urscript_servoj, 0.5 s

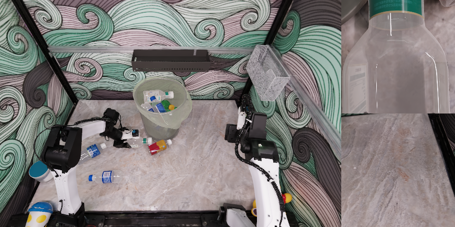R joints -8 59 64 -47 -1 -1, 298 -348 278, 75 -10 -66, -13 -99 0, 68. L joints -10 119 77 -36 27 78, 396 151 25, 11 -48 -87, -99 1 -13, 52. Camera -128 -64 881, 65 -1 -76, -1 -100 1
servoj([-0.1451, 1.0305, 1.1225, -0.8231, -0.0095, -0.0152]) # right
rq_move(70) # right
servoj([-0.1683, 2.0763, 1.3408, -0.6203, 0.4744, 1.3653]) # left
rq_move(113) # left

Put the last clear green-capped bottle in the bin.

rq_move(68) # right
servoj([-0.1278, 1.7415, 1.5268, -1.0405, 0.5487, 1.6403]) # left
rq_move(222) # left
